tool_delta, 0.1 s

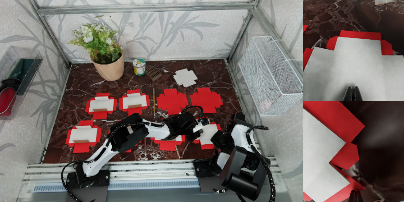R 317 883 284, -15 99 3, 68 12 -72, 0. L 254 887 369, 82 55 16, 20 -1 -98, 2. Camera 903, -1 84 54, 100 2 0

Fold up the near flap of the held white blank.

R496497502502500500500 L470501503501492498501
